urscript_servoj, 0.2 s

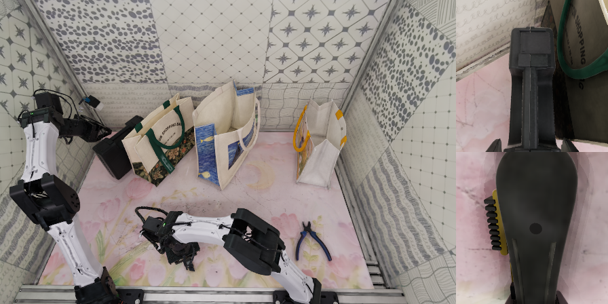R joints 71 125 94 -59 1 45, 136 82 14, -1 -1 -100, 42 -91 1, 26. L joints 21 125 134 -67 36 45, 516 402 248, 61 -41 -68, -56 -83 0, 45. Camera -112 -74 885, 63 2 -77, 1 -100 -1
servoj([1.2431, 2.1847, 1.6433, -1.0319, 0.0171, 0.7911]) # right
rq_move(185) # right
servoj([0.3688, 2.1874, 2.3390, -1.1688, 0.6336, 0.7870]) # left
rq_move(134) # left

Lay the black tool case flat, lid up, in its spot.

servoj([1.2431, 2.1553, 1.7150, -1.1372, 0.0068, 0.7917]) # right
rq_move(255) # right
servoj([0.3631, 2.2312, 2.3554, -1.1467, 0.6425, 0.7747]) # left
rq_move(132) # left
